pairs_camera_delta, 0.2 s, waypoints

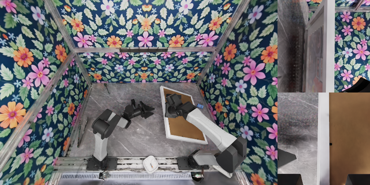R 200 168 806, -11 14 98, 99 9 9, 16. L 107 146 864, 91 -31 27, 0 -65 -76, 67. Camera 903, -1 -63 -78

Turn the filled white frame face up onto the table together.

R: position x=+0 y=+0 z=+0 grip=-16 | L: position x=+45 y=-23 z=+5 rotation rx=+1.2 ry=-0.7 rz=-2.1 grip=+1
